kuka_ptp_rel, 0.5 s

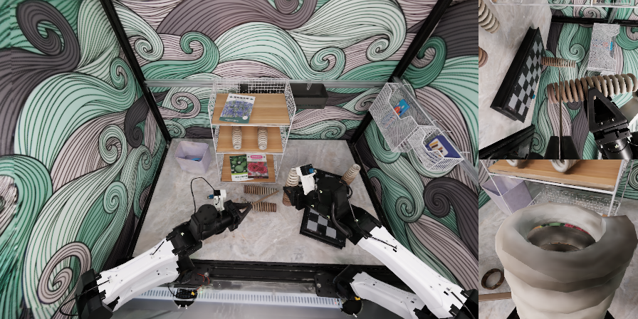R joints 38 61 53 -22 1 11, 276 -88 265, 70 53 -48, 53 -84 -16, 47. L joints -48 42 26 2 4 -92, 198 66 237, 60 -77 -22, 17 -15 97, 3. Camera -101 60 897, 61 7 -79, 8 -100 -2

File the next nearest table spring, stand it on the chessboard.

R: PTP_REL {A1 0.32, A2 -1.41, A3 0.16, A4 4.38, A5 0.45, A6 0.79}
R: GRIP(21.8)
L: PTP_REL {A1 -1.82, A2 3.68, A3 -0.22, A4 5.08, A5 0.09, A6 0.55}
L: GRIP(0.0)
